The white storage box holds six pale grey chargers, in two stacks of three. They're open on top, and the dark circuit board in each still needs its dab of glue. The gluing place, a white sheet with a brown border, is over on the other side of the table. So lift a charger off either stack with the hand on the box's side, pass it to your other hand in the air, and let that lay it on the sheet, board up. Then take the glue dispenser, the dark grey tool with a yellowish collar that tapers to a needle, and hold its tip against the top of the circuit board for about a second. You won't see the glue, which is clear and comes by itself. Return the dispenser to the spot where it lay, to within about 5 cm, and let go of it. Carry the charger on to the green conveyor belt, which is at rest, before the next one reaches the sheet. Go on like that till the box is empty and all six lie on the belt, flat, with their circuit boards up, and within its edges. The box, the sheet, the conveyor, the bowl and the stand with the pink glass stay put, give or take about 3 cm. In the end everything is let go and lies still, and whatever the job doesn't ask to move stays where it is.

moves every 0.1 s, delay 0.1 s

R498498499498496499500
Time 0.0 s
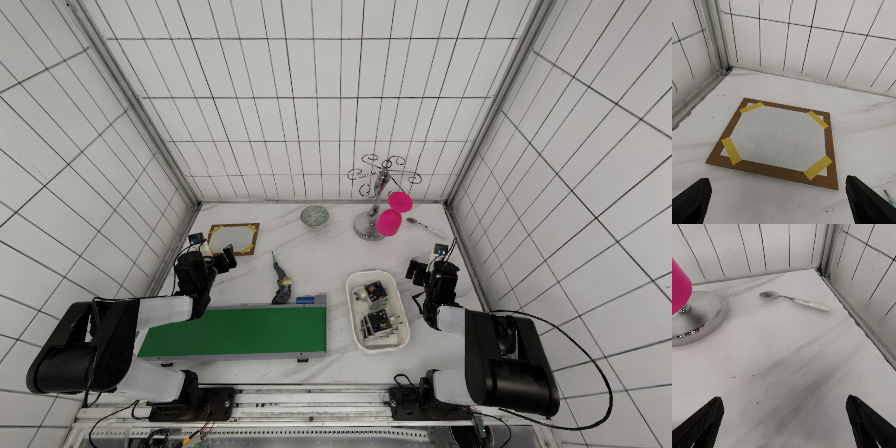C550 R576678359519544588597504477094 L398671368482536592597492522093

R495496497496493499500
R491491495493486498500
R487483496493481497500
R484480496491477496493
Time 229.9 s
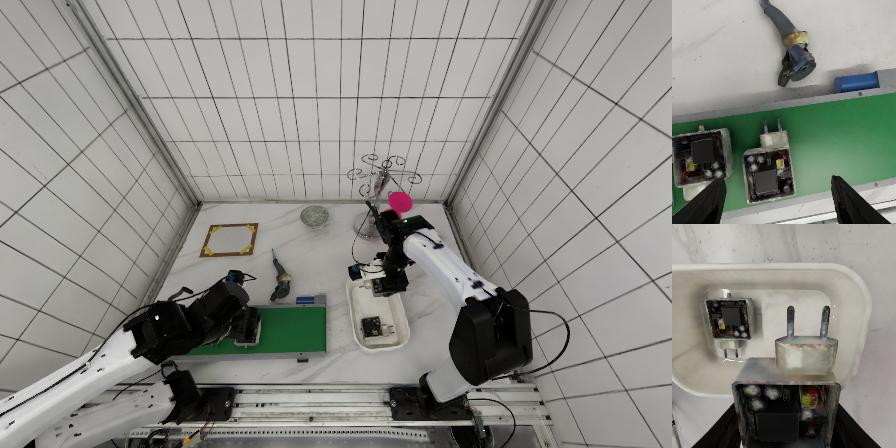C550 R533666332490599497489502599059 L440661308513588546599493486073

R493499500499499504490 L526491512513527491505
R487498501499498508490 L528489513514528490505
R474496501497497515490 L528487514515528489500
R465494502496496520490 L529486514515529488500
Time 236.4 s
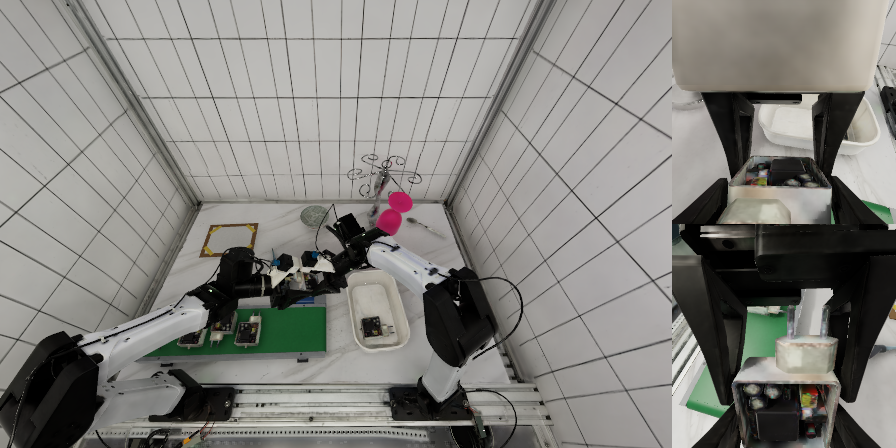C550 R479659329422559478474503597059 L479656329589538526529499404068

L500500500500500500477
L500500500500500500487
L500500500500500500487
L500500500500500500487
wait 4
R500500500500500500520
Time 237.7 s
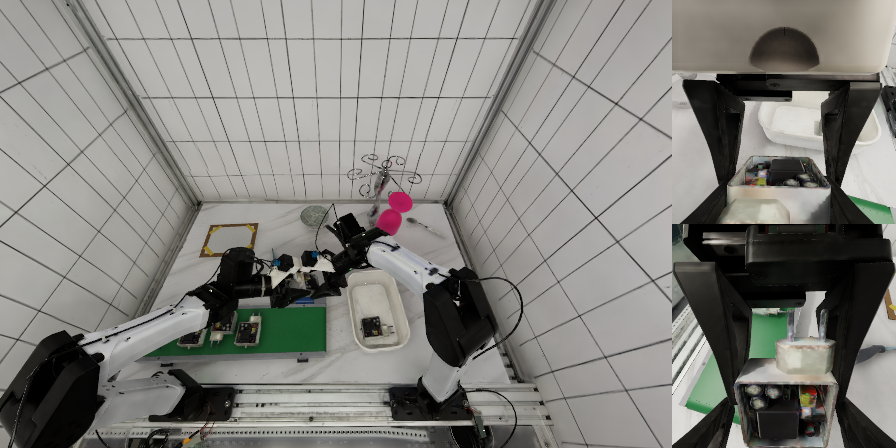C550 R479659329422559478474502597077 L479656329589538526529498404059

L500498500
L500498500
L500498500
R508495501 L489498496
R516489504 L478498493
R528484504500500499500 L466499498501498500490
R537479505501500499500 L460498505502496500490
R541479502501500498500 L461499509502495500490
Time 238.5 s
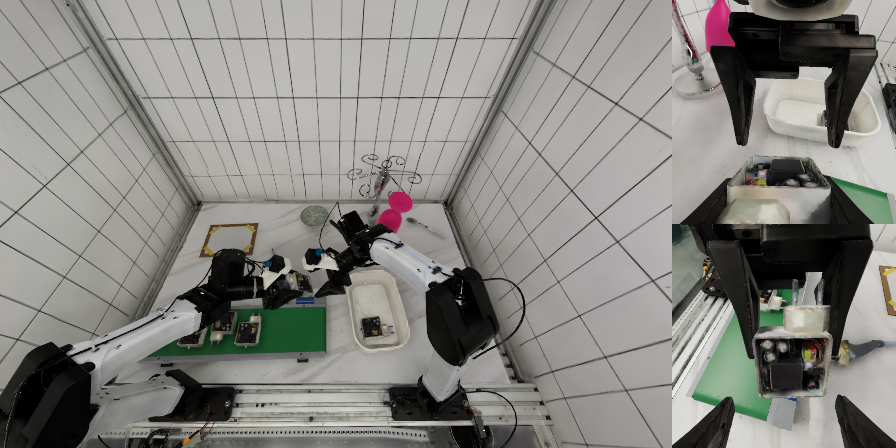C550 R484657331423560478475503597077 L472657329587539529533498405059

R540489491502500496500 L465503514500494500490
R538497482503500494500 L469504519500493500490
R539507477503501491500 L471504524500491500490
R531511482502501491500 L481504519500494500490
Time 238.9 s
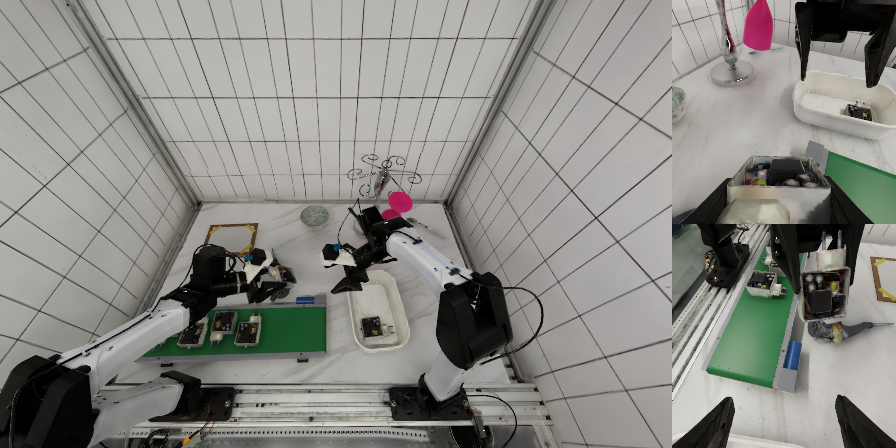C550 R495655330424562480477503597077 L459658336583539539543497410059

R532516484502502490500 L481502522501493500490
R534520485503502489500 L478499528503492500490
R539523481503503487500 L472498536504489500490
R531516486503502489500 L478494530505491500490
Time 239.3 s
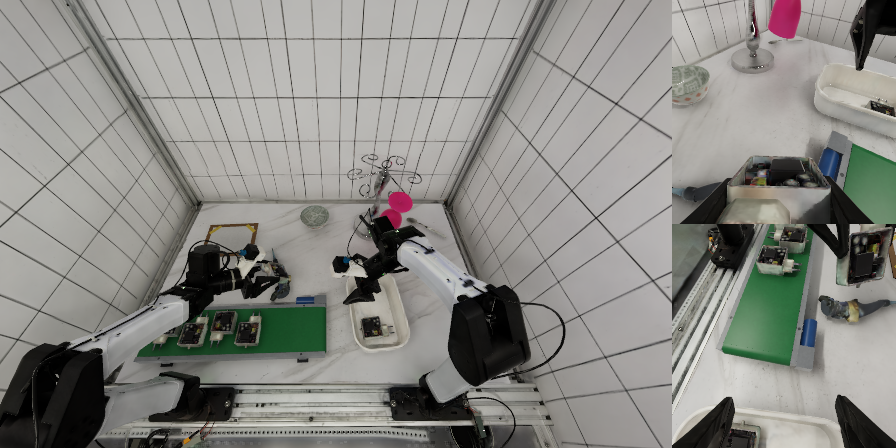C550 R503659325429568482479504598077 L452662342579542545552494415059

R531517486504502489495 L479491532506491500490
R534519485503502489495 L476490535506489500490
R540524482503503487500 L470493542505486501490
R531517487503502489500 L476493534504488501490
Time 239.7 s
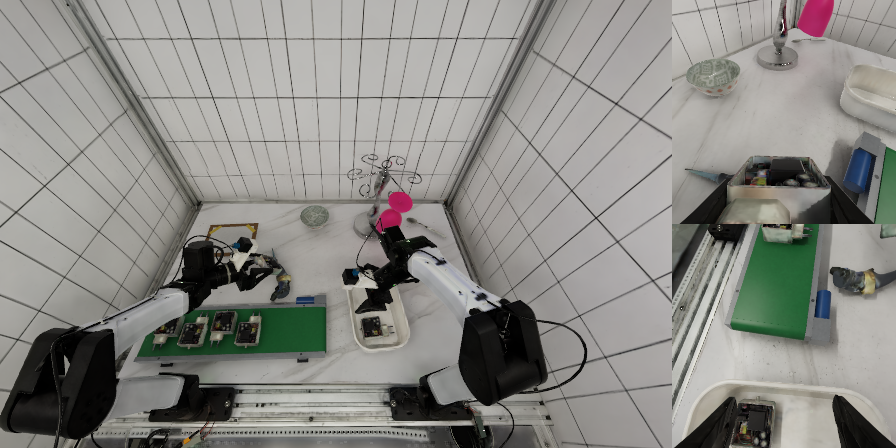C550 R512665320435574485482504598073 L445664350574542553560494420059

R528516487503501490500 L476493534504488501490
R528517487503501490500 L473493536504488501490
R533520484502502489500 L467495542504485501490
R526515488503502491500 L473494534504488501490
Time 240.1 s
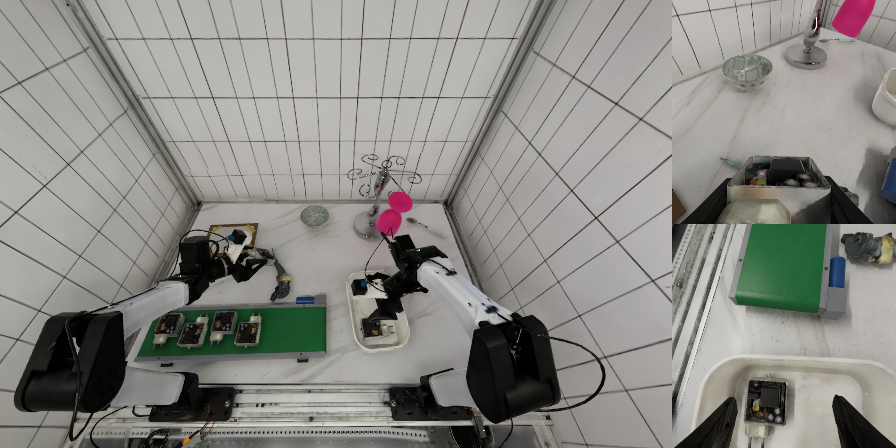C550 R520670316440579488484503599073 L438666359566543561569495428059

R522512491503501492500 L474493534504488501490
R519510492502500493500 L472493536504487501490
R521512492502501492500 L466494542504485501490
R517510493502501493500 L472494534503487501490
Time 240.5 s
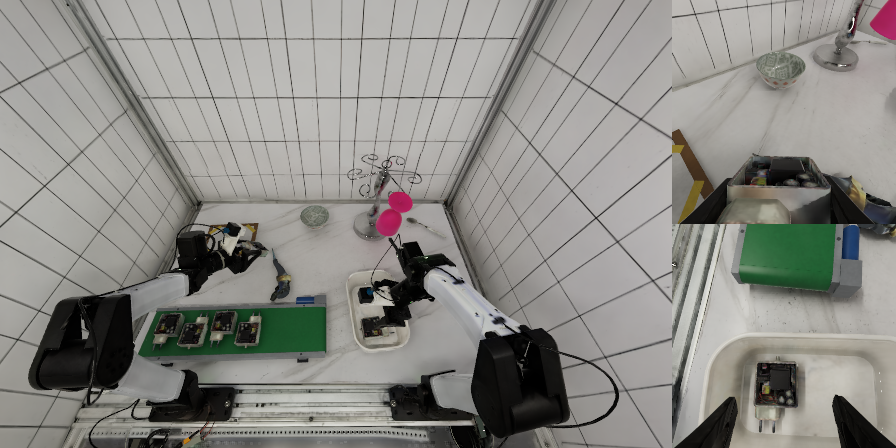C550 R525673314445583490486503599073 L430667368558544568577495437059

R515508493502500494500 L471494534503487501490
R514507495502500495500 L470494536503486501490
R514508494501501495500 L464495542504484501490
R512507494501501495500 L470495533504487501490
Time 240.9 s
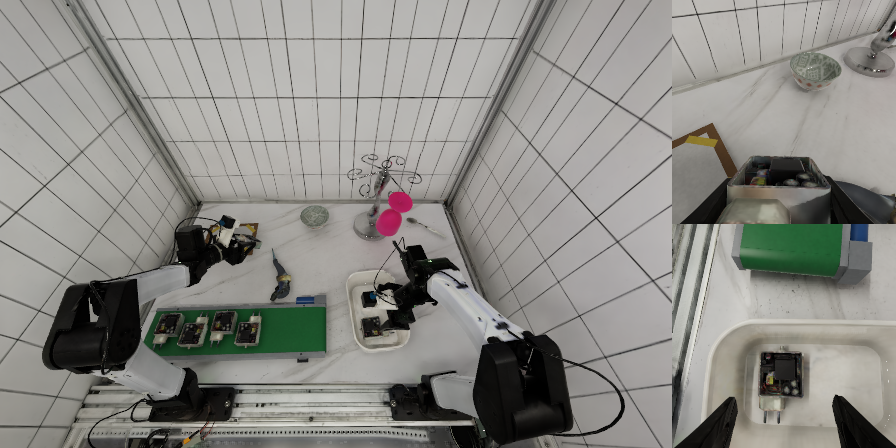C550 R528674312447585491487502599073 L423669376549545574584495447059

R509505495501500496500 L470495533503487501490
R508503497501500497500 L469494535503486501490
R507503497 L464495542504484502490
R507503497 L469495533503486502490
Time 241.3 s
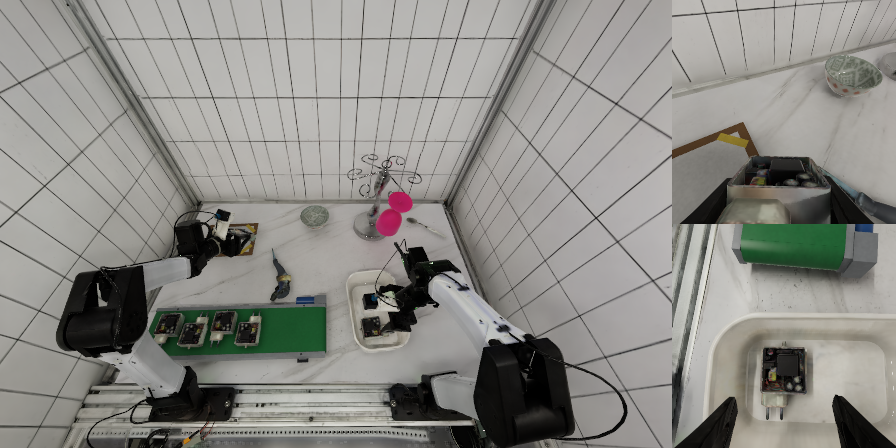C550 R529675312448585492487502599073 L415671385540546579590496457059

R506503497 L468496532503486502490
R505502497 L466496534503485501490
R504501498 L462497540503484501490
R502501498 L467497532503486501490
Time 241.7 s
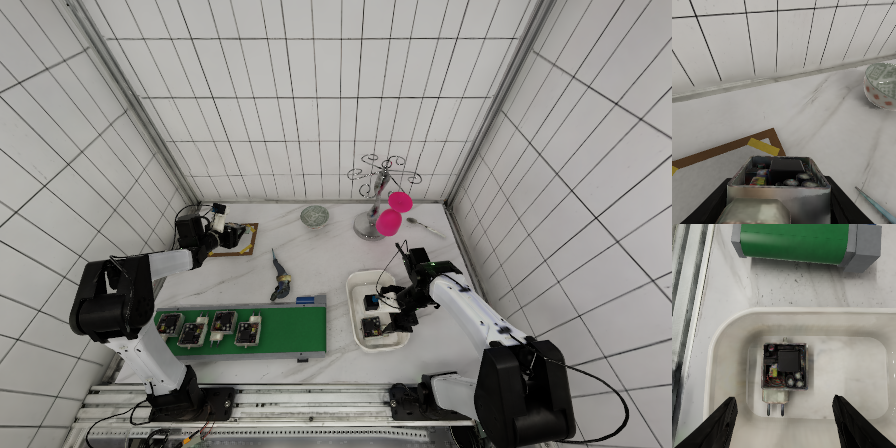C550 R530676312450586492487501599073 L408673394529547583595497468059

R501501498 L468499530503486502490
R500500498 L470500528503487502490
L470501530503487502490
L472500526503488501490
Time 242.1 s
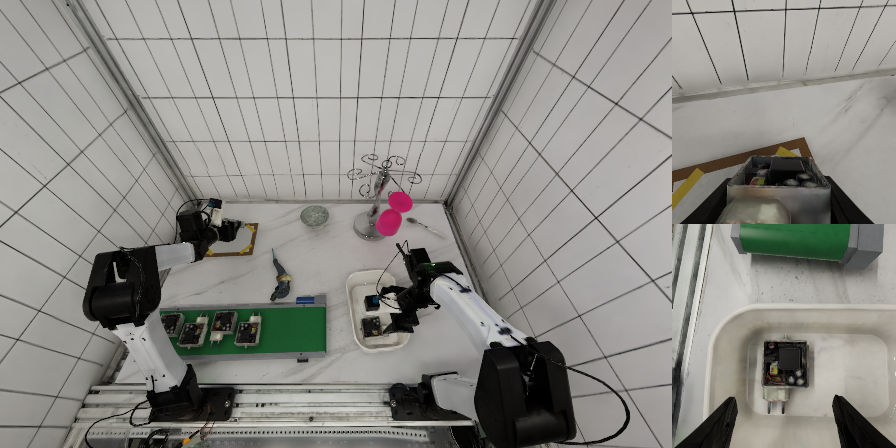C550 R531676311451587493488501599073 L401676402519548586598498479059

L476501520503491501490
L481502516503493501490
L484502514504494501490
L486502512504495501490
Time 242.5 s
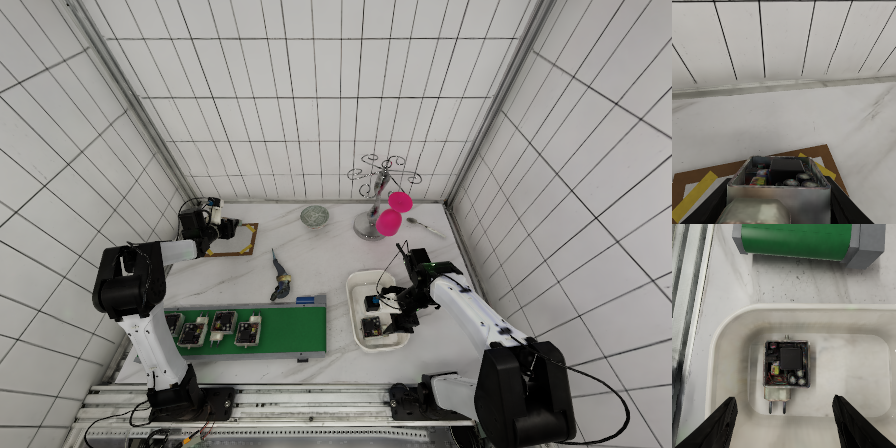C550 R531676311451587492488502599073 L396679406513549586599498486059

L487498512504495501490
L488496511505496502490
L488496510505496502490
L489497510505497502490
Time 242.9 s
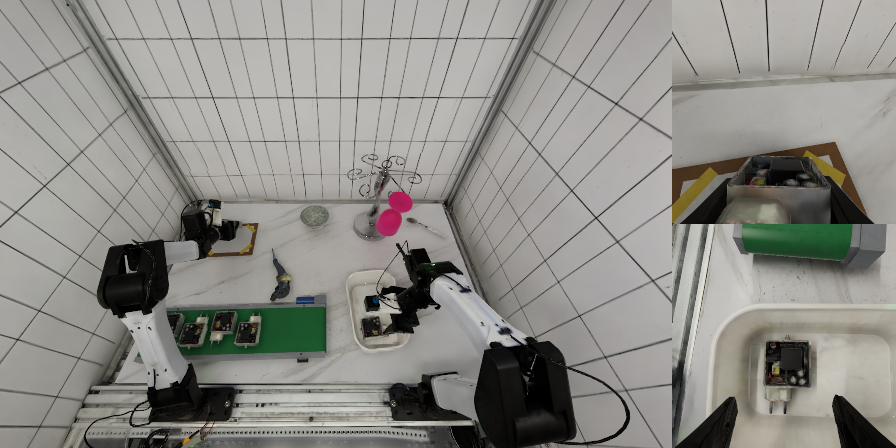C550 R531676311451587492488502599073 L395682407511549586599498488059

L490499508504497501490
L491498508504498501490
L491495507504498501490
L491494507504498501490
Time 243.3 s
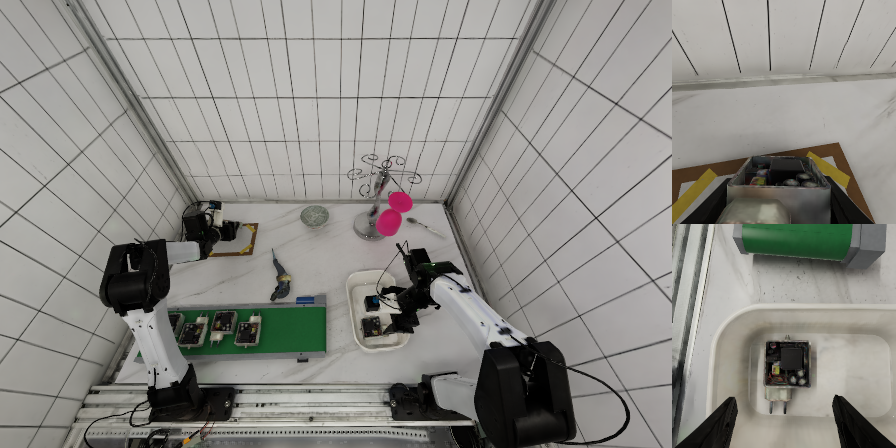C550 R531676311451587492488502599073 L395684407511549587599498488059

L491493507504498501490
L491494506504498501490
L491494506503498501490
L492495506503498501490
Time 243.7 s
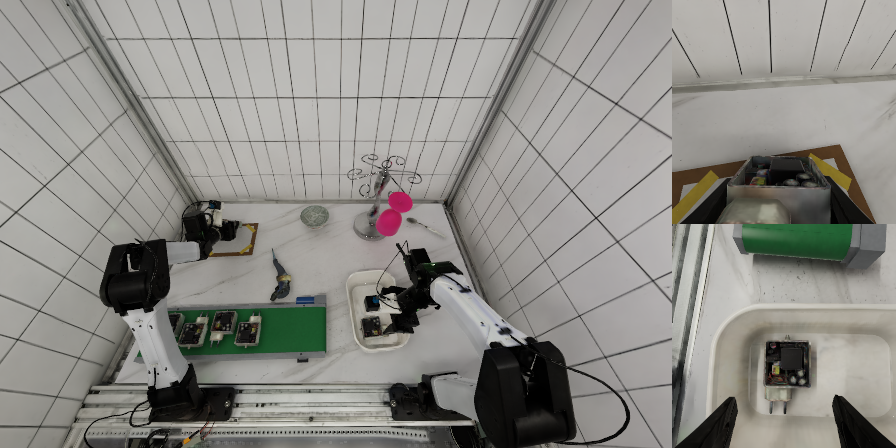C550 R531676311451587492488502599073 L394684408511548587599498489059

L495495505
L498496503
L499498501
L500499501
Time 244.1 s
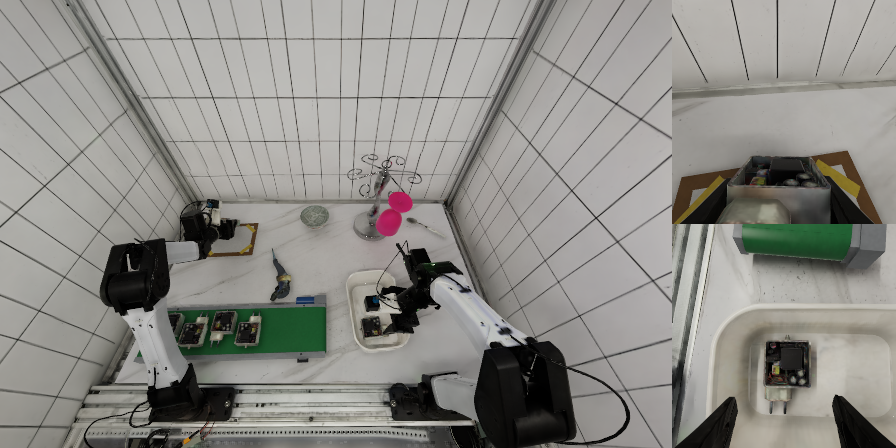C550 R531676311451587492488502599073 L393683409509546588599499490059

hold
hold
hold
hold
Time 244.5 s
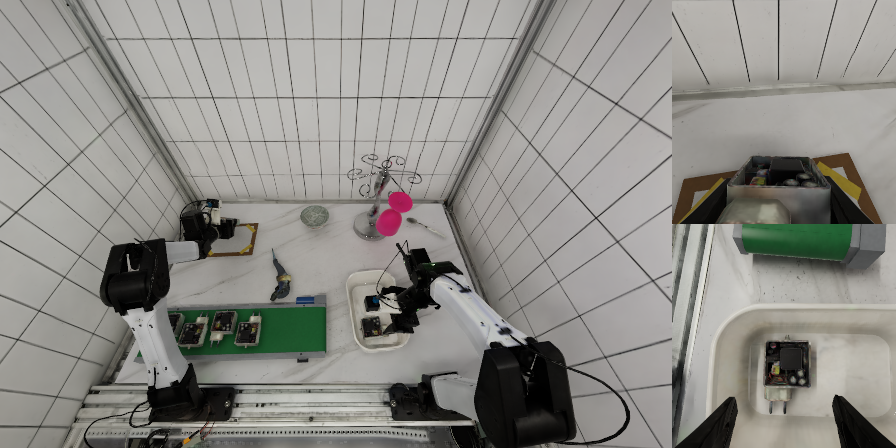C550 R531676311451587492488502599073 L392682409509545589600500490059

hold
L500506494499500500508
L500511489
L500515485
L499519481
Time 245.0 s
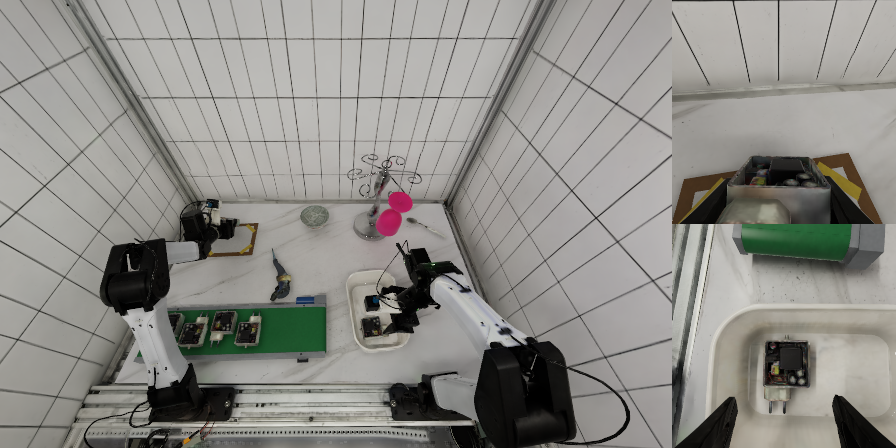C550 R531676311451587492488502599073 L393683409509545589600500490059

L498516480
L497513480
L498511480
L499510480
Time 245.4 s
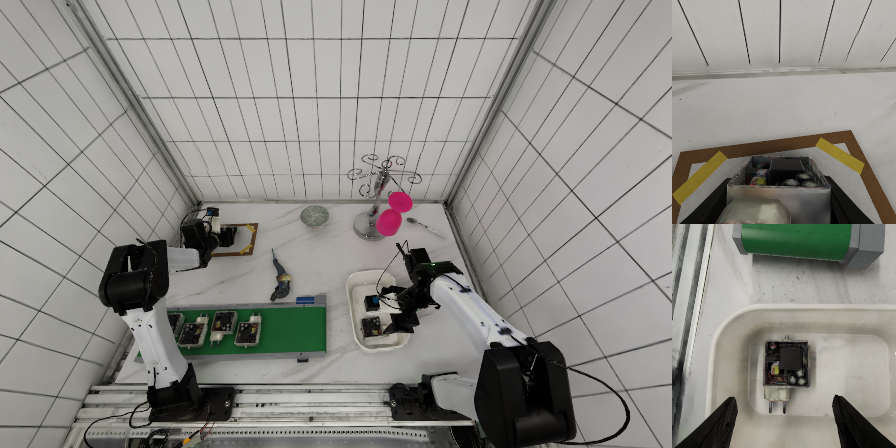C550 R531676311451587492488502599073 L392688404508546589600499491059

L499514479
L500517479
L500521479496501500500
L501525479495501500500
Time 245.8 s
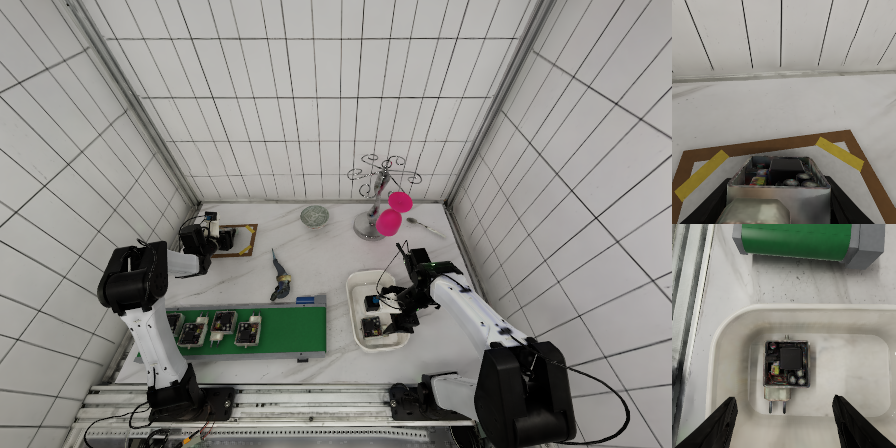C550 R531676311451587492488502599073 L391688402508541591600500491059

L501527480493501500500
L501529481492501499500
L502529482492501499500
L502529483491501499500
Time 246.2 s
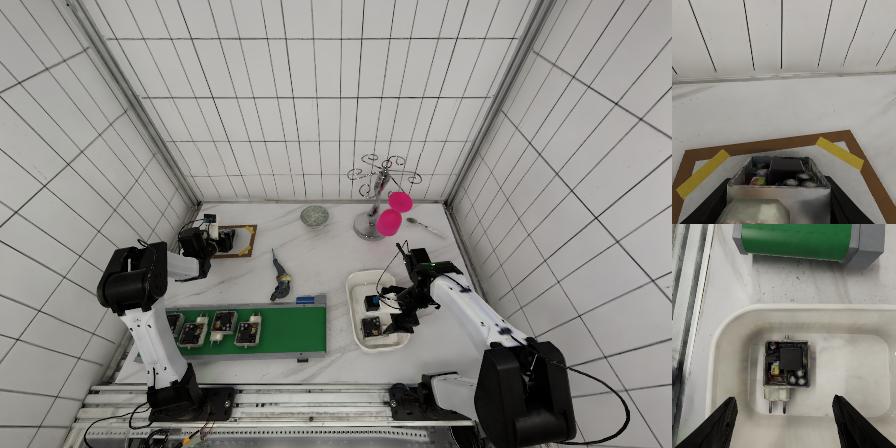C550 R531676311451587492488502599073 L391688400507539592600501492059

L502529483491501499500
L502529483490501499500
L502529483490501499500
L502529483490501499500
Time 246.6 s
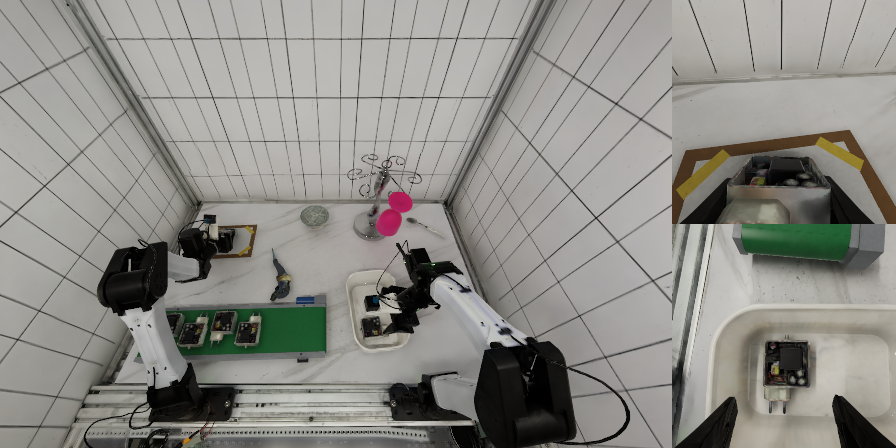C550 R531676311451587492488502599073 L391688400508538592600501492059

L502528484490501499520
L502528486490501499520
L502519492493501500511
L501495503
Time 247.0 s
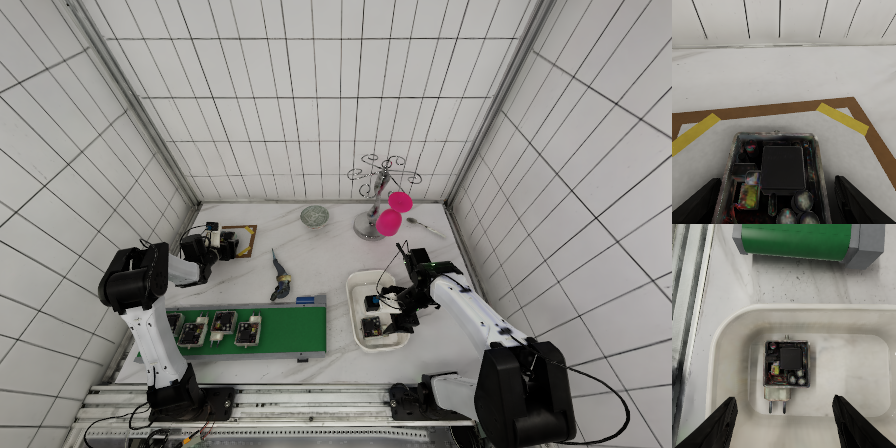C550 R531676311451587492488502599073 L391697395508546588600499491078

L501494503
L501494503
L501494503
L501494503
L501484500
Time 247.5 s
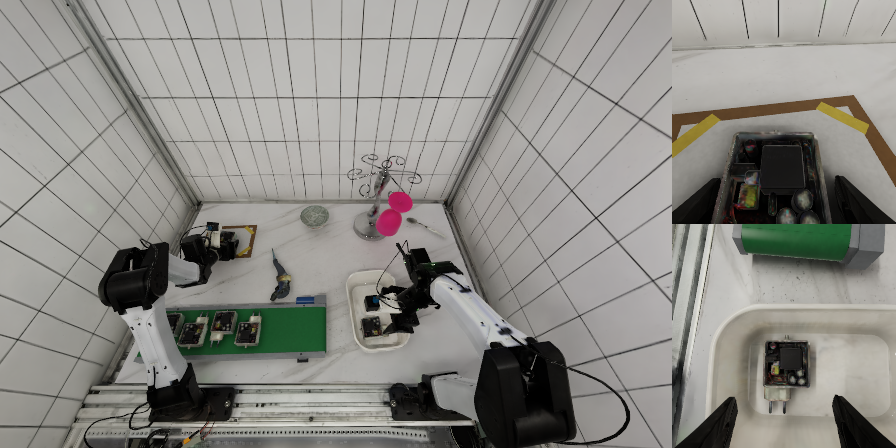C550 R531676311451587492488502599073 L391697395508546588600500491078

L500474496
L503456489500499499500
L505438484501498499500
L517440483500494499500
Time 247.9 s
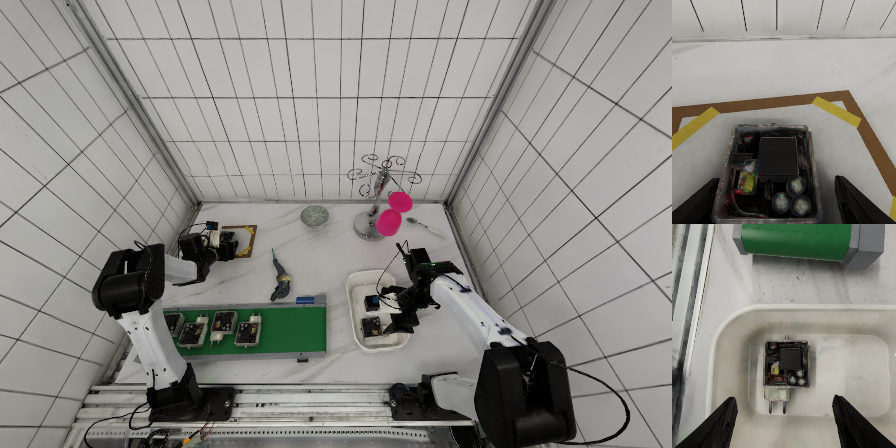C550 R531676311450587492488502599073 L392693392509551585600498491078

L527454483497491499500
L533477482493489499500
L535494479489487498495
L530496478488484498495
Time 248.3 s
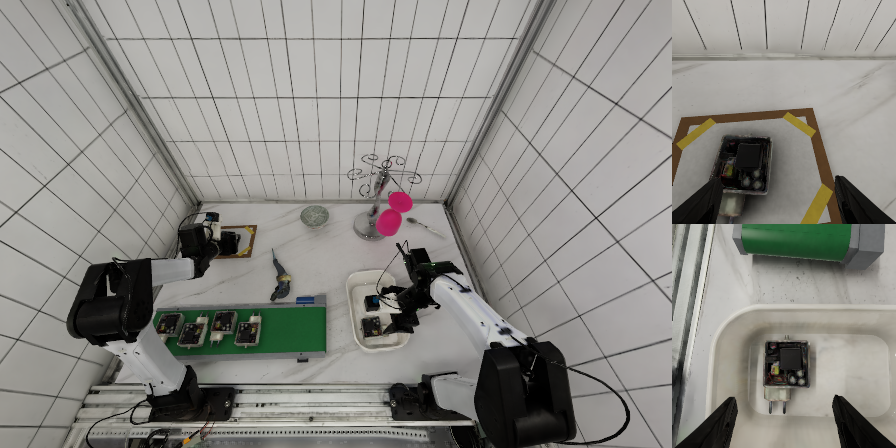C550 R531676311450587492488502599073 L402681387506556583600497495077

L524491480491483499495
L525487481492483499495
L526484484493482499495
L524481488495482499500
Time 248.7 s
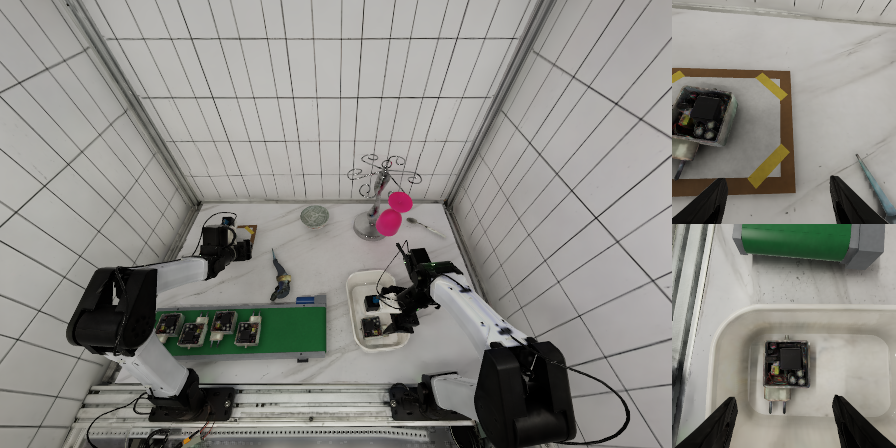C550 R531676311450587492488502599073 L414684379499570572600496506070

L527478489495482499495
L527478487495481498495
L525479488495482498500
L526482486494481498495
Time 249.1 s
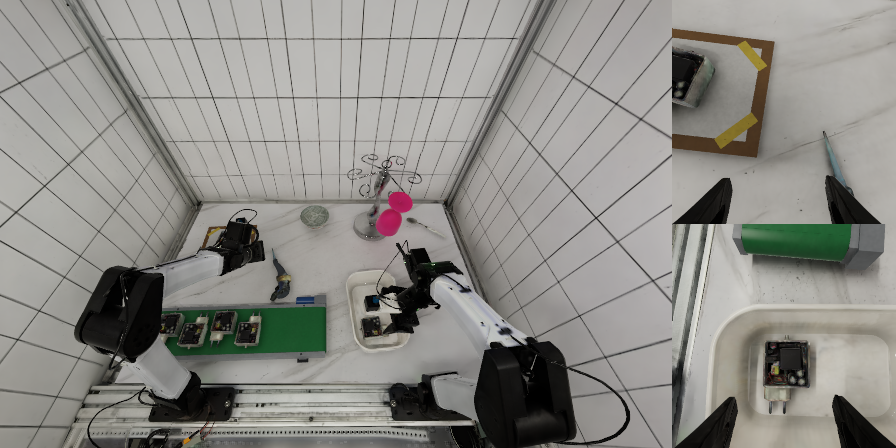C550 R531676311450587492488502599073 L426683373491578562598497518064

L527486484493481499495
L526491484492482499500
L525498482491483500500
L519500482491484500500
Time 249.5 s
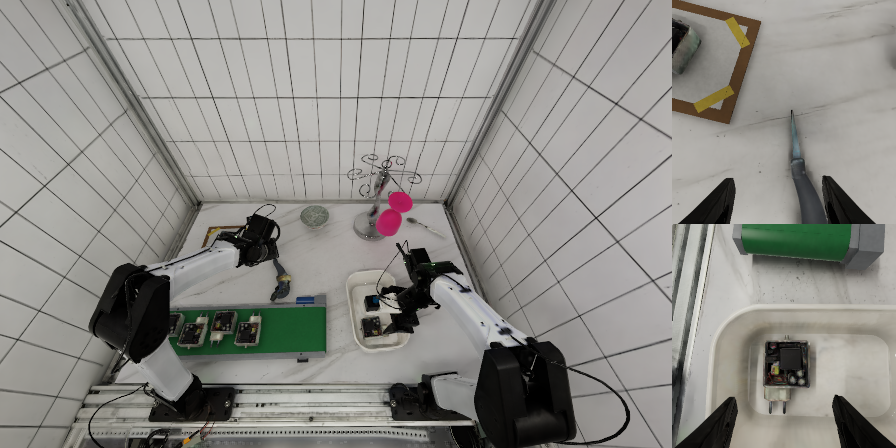C550 R531676311450587492488502599073 L438678369486584553595497530060

L516499485493485501500
L511497490496488501500
L509499493498489501495
L507500496499491501495
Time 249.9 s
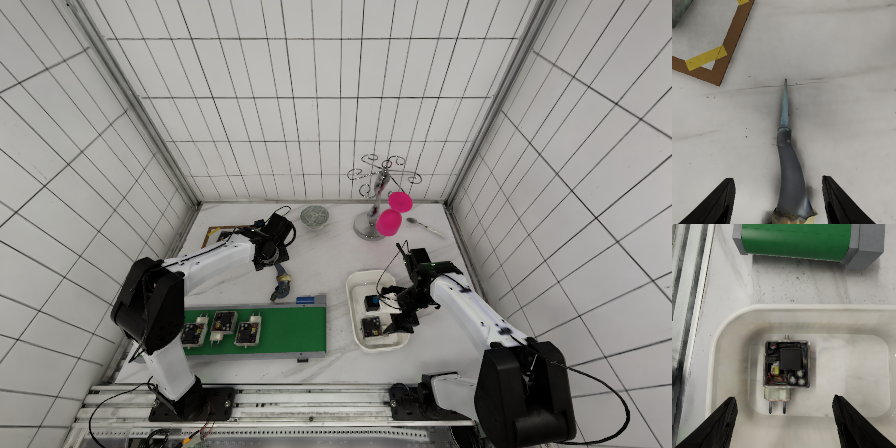C550 R531676311450587492488502599073 L444679363482589542592500540059

L507500498500492501500
L508499500501494501500
L506498502502495501500
L504499504503496501500
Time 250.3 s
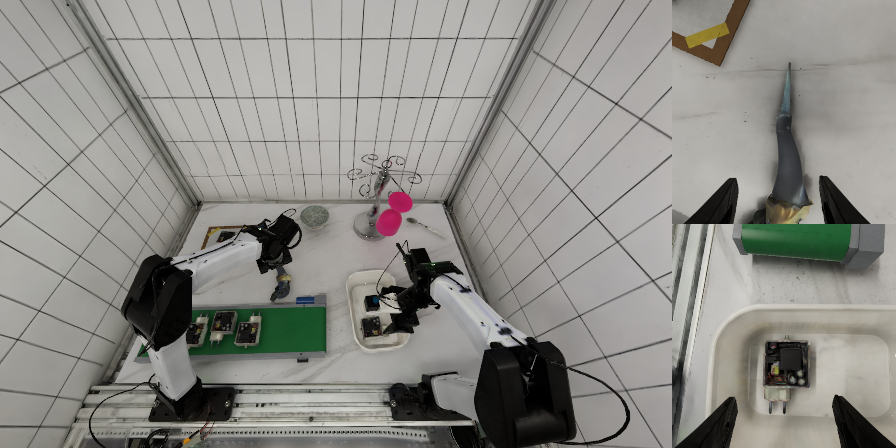C550 R531676311450587492488502599073 L446681361479591536589502545056

L503502506504497501500
L502503507504498501500
L503503507504499501500
L502501506504499501500
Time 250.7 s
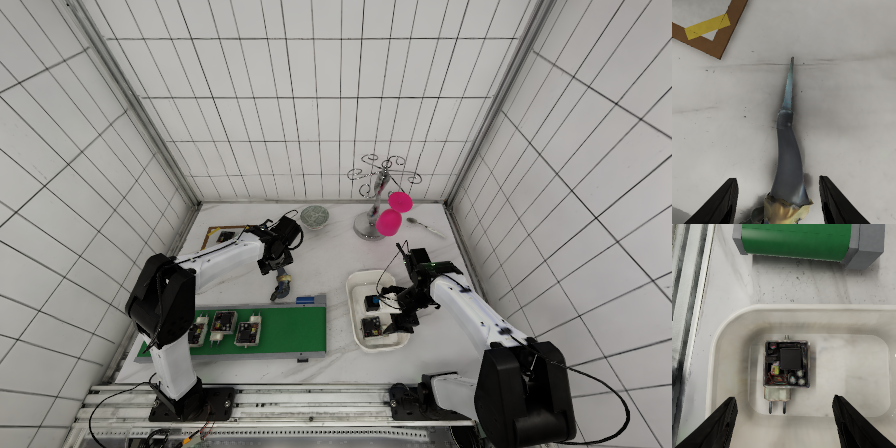C550 R531676311450587492488502599073 L447682360478591535588503547056

L502500506505499501500
L502499507505499501500
L502499506505499501500
L502499506504499501500
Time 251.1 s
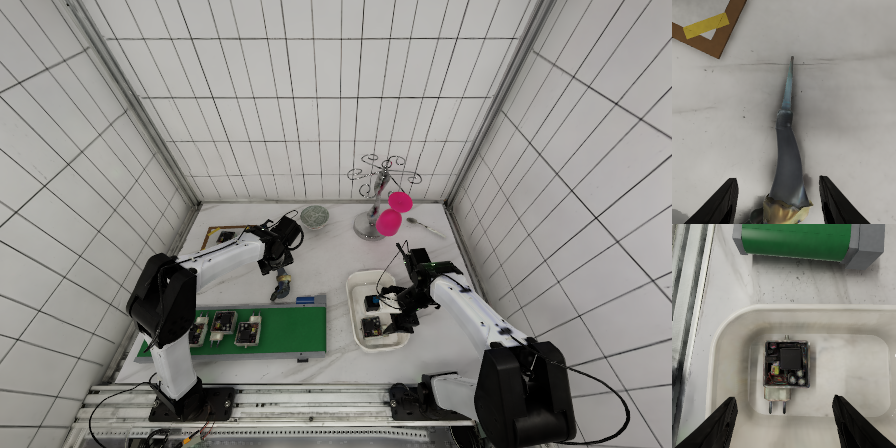C550 R531676311450587492488502599073 L447683360478591535588503547056

L502499506504499501500
L501500505504499501500
L500500504503499501500
L499500502
